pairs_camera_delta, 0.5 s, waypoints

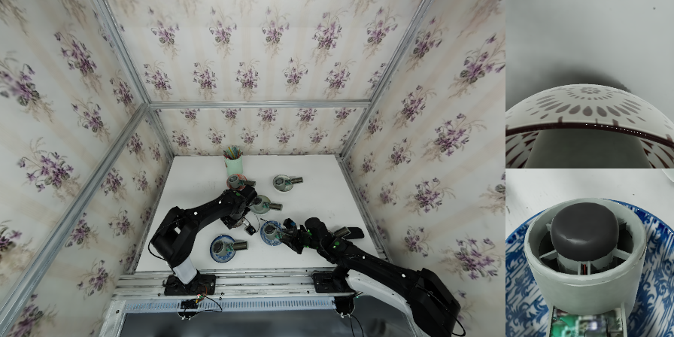R 140 303 812, -70 13 70, 50 -62 61, 36. L -85 236 874, -13 46 88, -70 58 -41, 77. Camera 896, 1 -65 -76

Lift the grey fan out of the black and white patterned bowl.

R: position x=+0 y=-2 z=+1 rotation rx=+0.5 ry=+0.0 rz=+0.0 grip=+14 | L: rotation rx=-0.2 ry=-0.2 rz=-0.1 grip=-59
